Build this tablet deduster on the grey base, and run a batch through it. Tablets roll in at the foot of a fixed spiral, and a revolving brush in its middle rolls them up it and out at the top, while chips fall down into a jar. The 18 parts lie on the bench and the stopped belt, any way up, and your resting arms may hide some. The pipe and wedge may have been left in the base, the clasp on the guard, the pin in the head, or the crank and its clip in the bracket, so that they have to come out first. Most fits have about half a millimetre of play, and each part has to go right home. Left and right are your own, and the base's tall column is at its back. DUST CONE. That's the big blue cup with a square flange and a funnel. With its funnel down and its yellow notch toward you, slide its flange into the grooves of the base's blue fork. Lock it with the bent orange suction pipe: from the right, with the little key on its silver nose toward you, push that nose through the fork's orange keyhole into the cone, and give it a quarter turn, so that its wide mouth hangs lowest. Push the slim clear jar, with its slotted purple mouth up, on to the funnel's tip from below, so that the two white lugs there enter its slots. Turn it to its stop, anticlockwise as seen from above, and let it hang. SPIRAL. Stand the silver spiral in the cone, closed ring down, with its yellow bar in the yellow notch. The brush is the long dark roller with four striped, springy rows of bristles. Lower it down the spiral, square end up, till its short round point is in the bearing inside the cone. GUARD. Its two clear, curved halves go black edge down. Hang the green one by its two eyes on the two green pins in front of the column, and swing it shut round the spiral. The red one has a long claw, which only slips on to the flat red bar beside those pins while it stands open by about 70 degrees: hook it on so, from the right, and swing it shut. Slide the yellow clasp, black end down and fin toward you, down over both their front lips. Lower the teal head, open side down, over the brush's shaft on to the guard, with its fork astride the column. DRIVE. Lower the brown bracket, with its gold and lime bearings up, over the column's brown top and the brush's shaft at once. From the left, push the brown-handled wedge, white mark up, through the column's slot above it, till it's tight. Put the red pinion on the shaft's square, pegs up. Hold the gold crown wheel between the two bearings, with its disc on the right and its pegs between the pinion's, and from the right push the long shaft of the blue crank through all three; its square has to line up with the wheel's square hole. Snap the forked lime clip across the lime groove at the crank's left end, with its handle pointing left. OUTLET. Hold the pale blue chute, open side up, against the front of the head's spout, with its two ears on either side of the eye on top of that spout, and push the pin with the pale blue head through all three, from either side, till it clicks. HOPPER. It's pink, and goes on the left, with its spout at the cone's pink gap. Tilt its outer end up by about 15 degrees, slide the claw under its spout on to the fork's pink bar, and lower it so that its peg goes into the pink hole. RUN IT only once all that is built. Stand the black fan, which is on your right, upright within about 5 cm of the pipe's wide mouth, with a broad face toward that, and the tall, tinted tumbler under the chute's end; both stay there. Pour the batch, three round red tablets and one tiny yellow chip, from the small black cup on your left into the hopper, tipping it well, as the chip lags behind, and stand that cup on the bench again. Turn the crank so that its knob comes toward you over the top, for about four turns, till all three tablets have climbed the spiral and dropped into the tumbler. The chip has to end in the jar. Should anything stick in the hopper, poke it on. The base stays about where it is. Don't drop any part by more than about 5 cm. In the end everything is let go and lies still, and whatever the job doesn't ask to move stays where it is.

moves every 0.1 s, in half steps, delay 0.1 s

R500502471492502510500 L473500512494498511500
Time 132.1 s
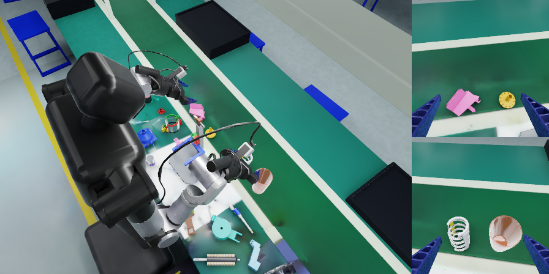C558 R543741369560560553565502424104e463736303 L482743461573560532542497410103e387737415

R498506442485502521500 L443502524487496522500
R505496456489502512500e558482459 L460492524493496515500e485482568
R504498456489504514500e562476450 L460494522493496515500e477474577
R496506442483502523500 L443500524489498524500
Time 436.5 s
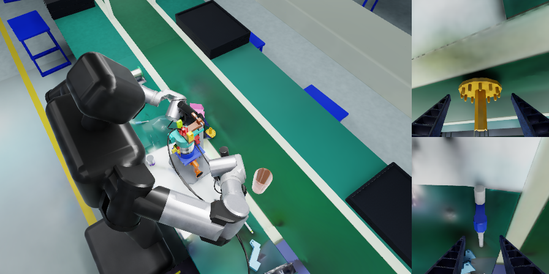C558 R532791337515597480578501563044e514691299 L504804444550586506487500599079e406717447

L506512499
L506510501
L506510501
L506510499
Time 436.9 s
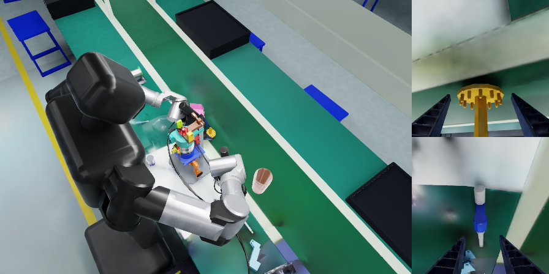C558 R532791337515597480578501563044e514691299 L505806444550586507487500599079e408717446

L504508499
L504504499500498500462
L502500500500498500462
L502500500500500500475
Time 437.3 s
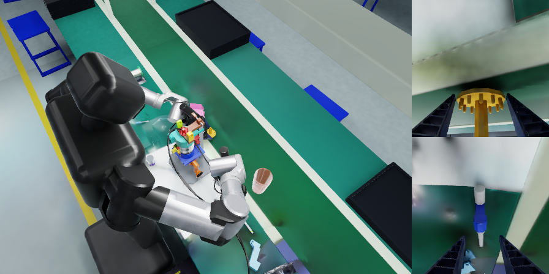C558 R532791337515597480578501563044e514691299 L506807444550586507486500599055e409718445

L502500500500500500486
L500500500500500500486
L500500500500500500486
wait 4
R501516496
R501528494
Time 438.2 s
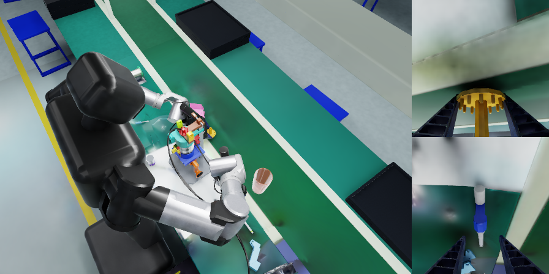C558 R532792337515597480578500562044e513692299 L506807444550586507486500599056e409718445

R500530492
R499524494
R499520496
R498518498
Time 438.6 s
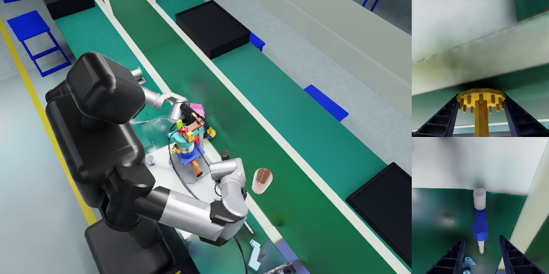C558 R532797336515597480578501562044e513694299 L506807444550586507486500599056e409718445

R498514498
R498514498
R498514498
R498512498
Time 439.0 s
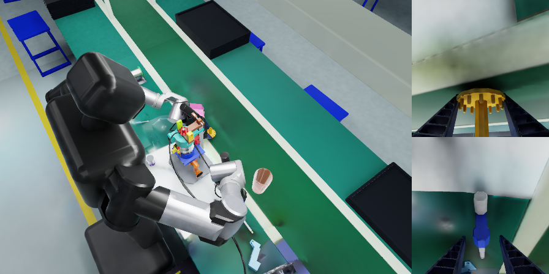C558 R533800336515597480578501562044e512695299 L506807444550586507486500599056e409718445

R498510498500500498500
R498506500500500498463
R496504501500500500463
R497502503500498502477
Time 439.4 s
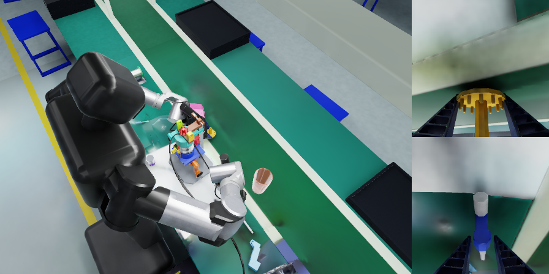C558 R533801335516597480579500562018e512696299 L506807444550586507486500599056e409718445

R498502502500498502490
R498502502500500500489
R496502501500500500489
R496502501
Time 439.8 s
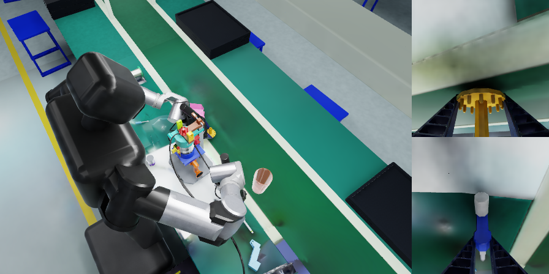C558 R533801335516597480579500562019e512696299 L506807444550586507486500599056e409718445

R498502502
R498502502
R496502501
R496502501
hold
R498502502
R498502502
R496478501
R496456501
R502434502502506498490
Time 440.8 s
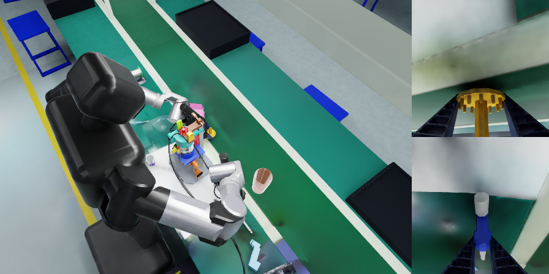C558 R532795335515597479579501561019e513693298 L506807444550586507486500599056e409718446

R499428506502510498490
R494448507502522498490 L500476500
R488470508504532499490 L500454500
R485482505502534498490 L503432503503502497490
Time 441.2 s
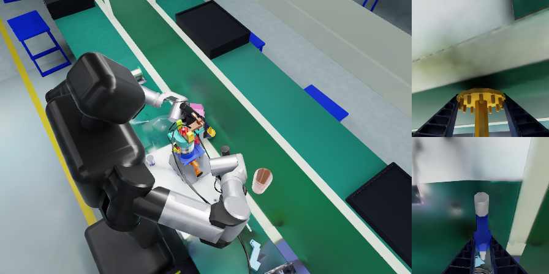C558 R530787335513597479587499549019e514689297 L505803444549587507486500599056e407716447

R486482507502534498490 L506424501506506493490
R490488506502522498490 L506444501506506493490
R493486505502524498490 L505456503511512488490e474500509
R487484503502532498490 L504454509518520481490e461502508
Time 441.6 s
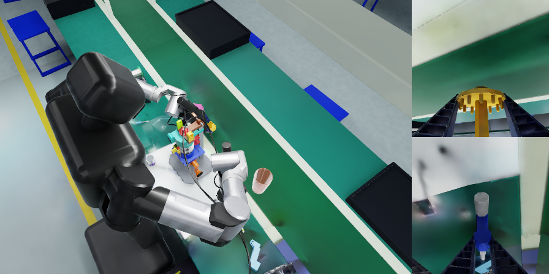C558 R527784336509597478596498529019e514689297 L506791445555583509492495600056e403713452

R486482507504536499490e505486505 L504450511521522480490
R485482505504536501490e505486503 L504448509523522480490
R489478504502536498490 L504448509521522478490
R487478505500536498490 L502450509521522480490
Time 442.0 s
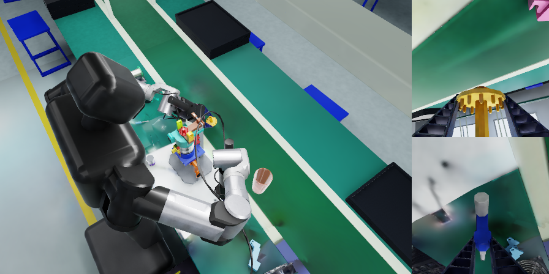C558 R524781337503598479600497502019e515688298 L507780447568572511506479598056e395712454

R486478509500536498490 L502450511521520480490
R485478511502536500490 L505448507521522478490e462496504
R485476511502536500490 L502452509523522480490
R485474511500536500490e507480506 L504450511521520480490
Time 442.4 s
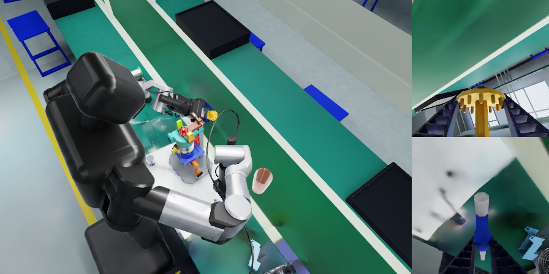C558 R520777339498598479597497475019e515687298 L508770449580559510516462591056e388710456

R487474512500536500490e507478508 L504448511521522478490
R489474512498536500490 L502450511523522480490
R487474512498538502490 L501452513523522480490
R486472515500536502490 L504448511521522480490
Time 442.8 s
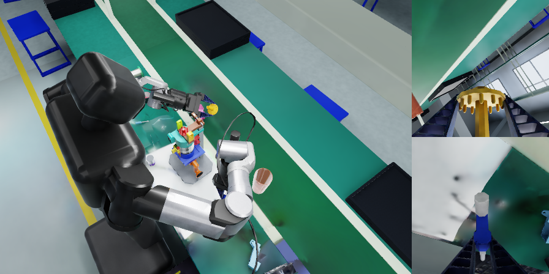C558 R515771342490597480585498447019e516684299 L510758451590543504524443579056e383708457

R486472515500536502490 L501454515521520480490
R484470517498536502490e507474506 L500452510523520480490
R486470515498536502490e507470506 L496454507522520482490
R489472514498536502490 L497452505525520481490
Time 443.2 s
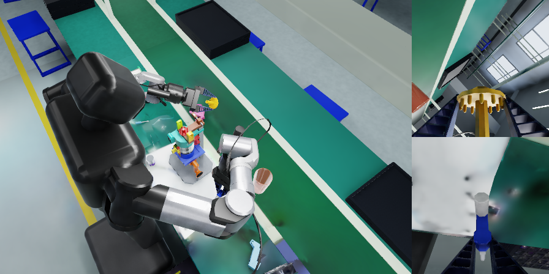C558 R511766345483597482568498426019e517681300 L510747452595530495526428564056e379706458

R487472513498538502490 L493454503525520481490
R486470517500536502490 L492456498522520482490
R486470517500536502490 L491456494524522485490
R484470517499536504490 L489456494526522485490
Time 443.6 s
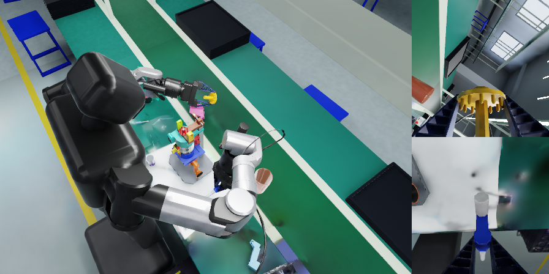C558 R508761348477596486548498412019e517678299 L508739451597520485525417549056e378705458

R484470515499536504490e503474495 L488456489526520483490
R486470515498536502490e504470493 L487456485526520483490
R494482507498520500490 L490476492514512491490e496484509
R500494502 L496492501e500486508
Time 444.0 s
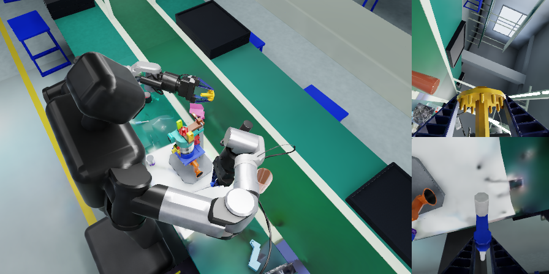C558 R505756351473596490527498404019e517675298 L506731449596513476520407532056e377703459

L498504498
hold
hold
hold
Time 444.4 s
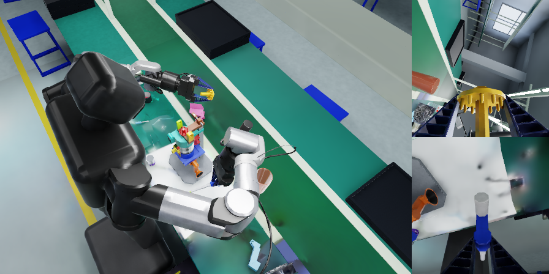C558 R505756351473596491527498404019e517674297 L506731449596513475521408532056e376701460

R495486503497514503490 L492482488511508494490
R490474508497530505490 L484464478523518489490
R496468509497536503490 L479454473526522485490
R498468508497536505490 L479454473526520483490
R499468504494534507490 L480456471526520483490
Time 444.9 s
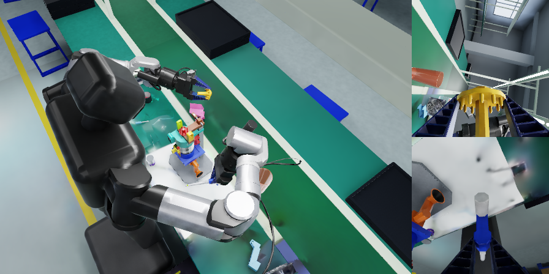C558 R503749352466594495500495400019e517672295 L502722443592509463513401510056e375697462

R503466503494534507490 L478458471526522485490
R506464499494534507490 L480456471526522485490
R511464496494536507490 L480454471528520484490
R514464493494536509490 L480454469528520484490
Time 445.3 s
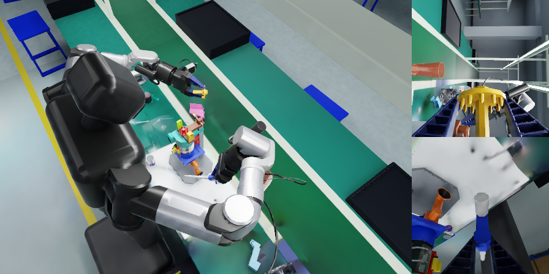C558 R504743352461592500478491403019e516669291 L498715438587508452504400491056e375694463

R515462489494534511490 L480454469526522485490
R519460488494534511490 L478456469526522485490
R521460486494536511490e492472480 L478460469528522486490
R522460484491536512490e492472480 L479464467528522486490
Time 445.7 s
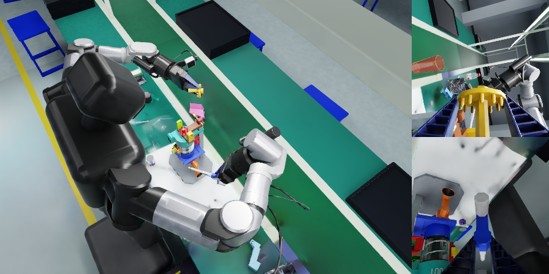C558 R507734349453588507453482414019e515665286 L493706430579510439489405470056e375688465

R524462483491534512490 L479464467526522483490
R522462484493534513490 L478468462526522483490
R522460484493536513490 L478472462526522485490
R513464495492532510490 L476474462528522486490
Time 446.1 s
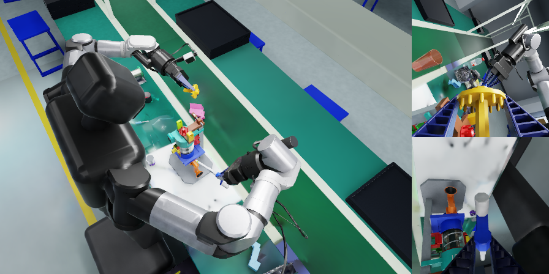C558 R511727347448584514437473427019e513662283 L488701424571514431475413457056e376684467

R507468506492530510490 L476478462528522486490e505466507
R484480533496522509490 L478482462523520487490
R470492551497516505490 L479488463521518490490
R464496552499510504490e505492513 L482492469516514491490
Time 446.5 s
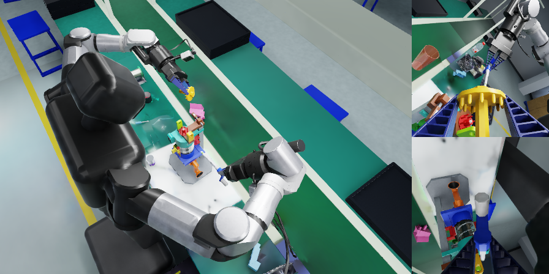C558 R508723352446581520427466441019e513660283 L484698417562521424461424447056e377679468

R462496551e506490518 L482494469516516491490
R460500553498502502490 L481496467521518490490
R463500547 L482494469518514492490
R481500522 L479496465521516490490
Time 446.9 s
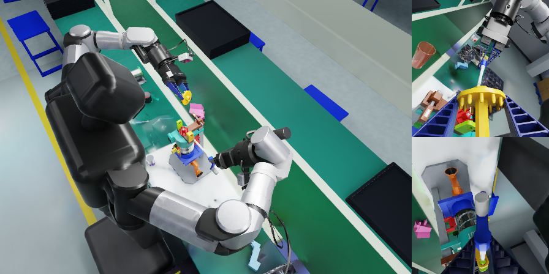C558 R501722363445581521426464443019e514660286 L480697410555528421449436442056e378676468

R497500505 L474496458525522487490
L471494453525524487490
L473494455525524487490
L482506453525522487490
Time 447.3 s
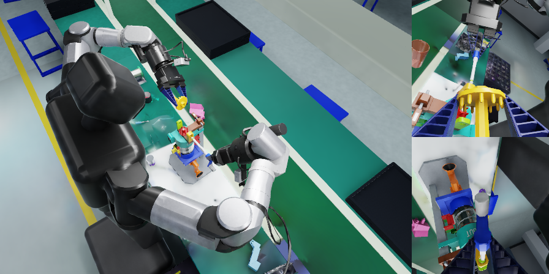C558 R500722363445581521426465443019e515660287 L475696403546537419436450441056e381673469

L493518449523520489490
L511534451516514493490
L523542460510510494490
L524540466505508497490
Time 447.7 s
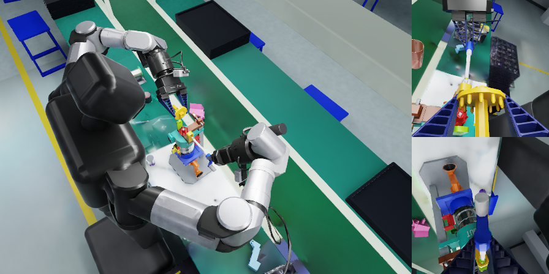C558 R500722363445581521426465443019e515660287 L477704393539545420427463443056e388675469

L517526479504504499490
L510524490
L506526493
L503528495
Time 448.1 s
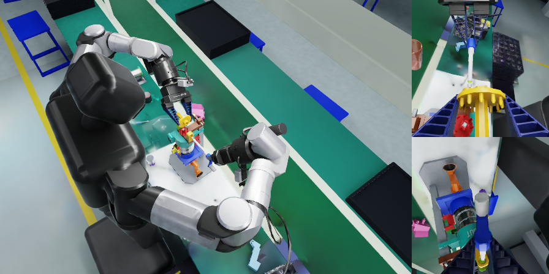C558 R500722363445581521426465443019e515660287 L479708391539547420426464443056e392678469

L503522497500502500490
L503518497
L502516498
L502514498
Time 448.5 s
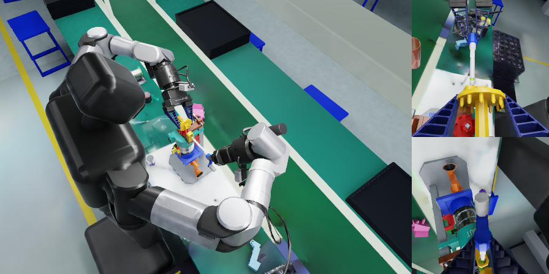C558 R500722363445581521426465443019e515660287 L480712390538547420425464444056e393680468

L502512498
L502510498
L502512498
L502508498
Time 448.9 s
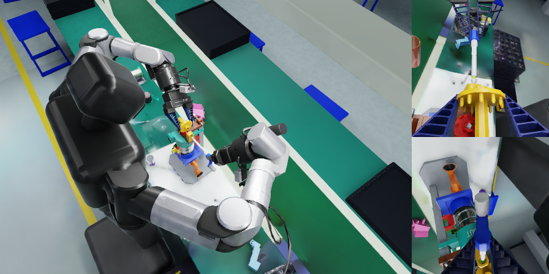C558 R500722363445581521426465443019e515660287 L480714390538547420425464444056e393681468

L500504498
hold
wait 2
L500506498
L498508500502500500490
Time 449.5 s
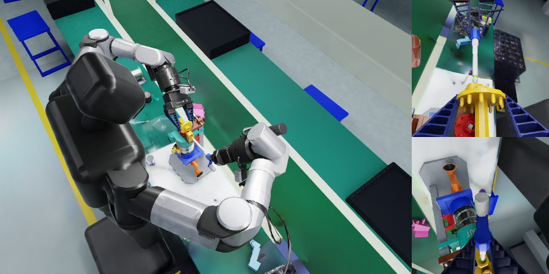C558 R500722363445581521426465443019e515660287 L480715390538547420425464444056e393682468

L498508500
L498506500
L500504500
L500506498
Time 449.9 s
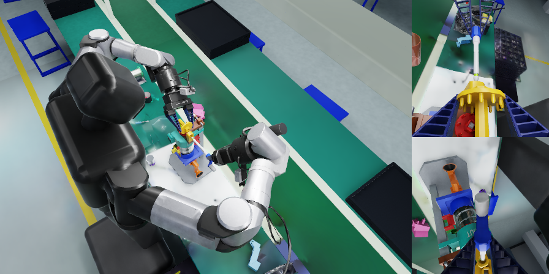C558 R500722363445581521426465443019e515660287 L480716390538547421426465443056e393682468

L500506498
L500506500
L500508500
L500512500
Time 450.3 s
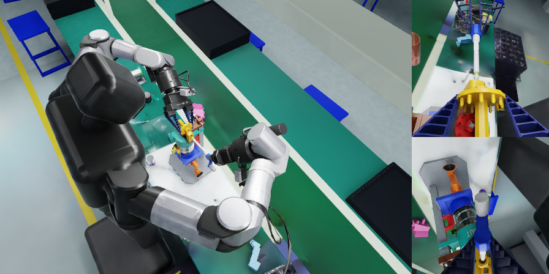C558 R500722363445581521426465443019e515660287 L480718390538547420425465444056e393683468

L500508500
L502506500
L502506500
L500508500
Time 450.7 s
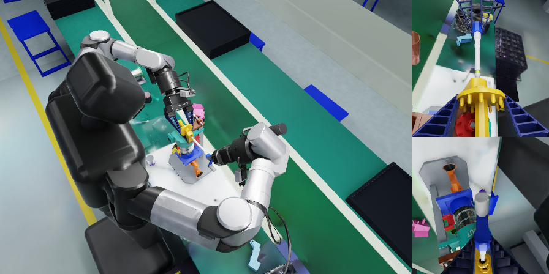C558 R500722363445581521426465443019e515660287 L480719390538547420425465444056e393683468

L500508500
L500508500
L502506500
L502506500
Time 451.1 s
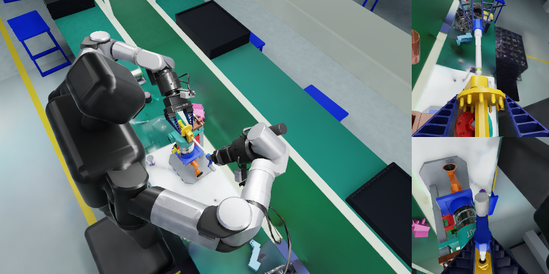C558 R500722363445581521426465443019e515660287 L480721390538547420425465444056e393684468

L500506500
L500506500
L500506500
L502504500
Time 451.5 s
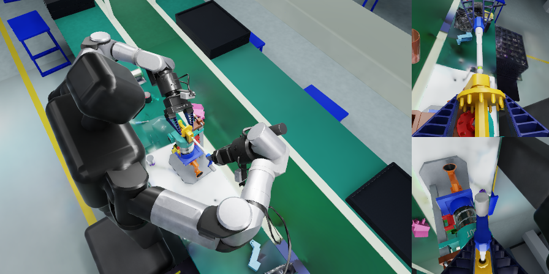C558 R500722363445581521426465443019e515660287 L480722390538547420425465444056e393684468

hold
hold
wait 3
R497500503
R494500507
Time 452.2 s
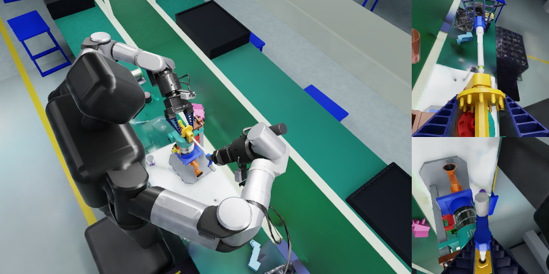C558 R500722363445581521426464443019e515660287 L480722390538547420426465443056e393685468

R494500509
R492500508
R492500508
R492500508
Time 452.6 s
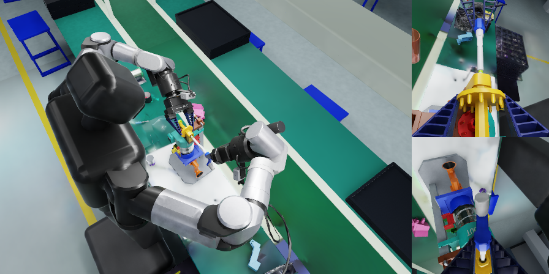C558 R499722365445581521426464443019e515660288 L480722390538547420426465443056e393685468

R494502509
R494502507
R494500507
R492500507
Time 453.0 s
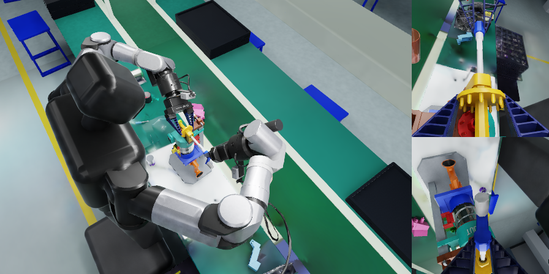C558 R498722367445581521426464443019e515660289 L480722390538547420426465443056e393685468

R492500508
R492500508
R492500510
R494500509
